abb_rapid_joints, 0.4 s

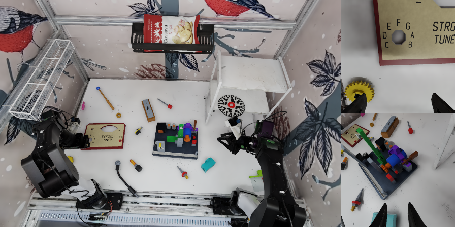R joints -14 63 45 -45 -50 -40, 257 -235 171, 44 68 -58, 70 -67 -25, 27. L joints 35 87 60 -60 8 31, 229 436 87, 10 -7 -99, 7 -99 8, 82. Camera -108 -19 932, 54 2 -84, 4 -100 0
T_ROB_R: MoveAbsJ [-14.1,63.2,44.9,-45.4,-50.0,-40.4], vmax, fine, tool0;
T_ROB_R: g_MoveTo 27.3;
T_ROB_L: MoveAbsJ [35.0,87.0,59.8,-59.7,8.0,30.6], vmax, fine, tool0;
T_ROB_L: g_MoveTo 82.4;

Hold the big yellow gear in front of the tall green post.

T_ROB_R: g_MoveTo 28.3;
T_ROB_L: MoveAbsJ [45.7,89.8,58.9,-61.8,2.8,36.2], vmax, fine, tool0;
T_ROB_L: g_MoveTo 82.5;
